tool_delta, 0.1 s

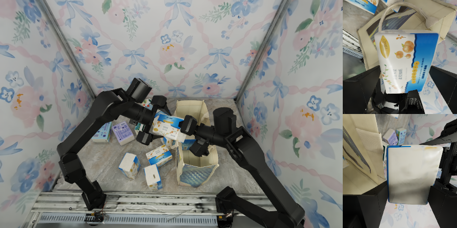R 52 492 338, -72 42 55, -59 -78 -18, 52. L -19 491 344, 69 72 12, 34 -47 82, 86. Camera 867, 1 77 63, 100 -1 0

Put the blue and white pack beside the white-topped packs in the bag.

R493507490504496510460 L503497481501502503501
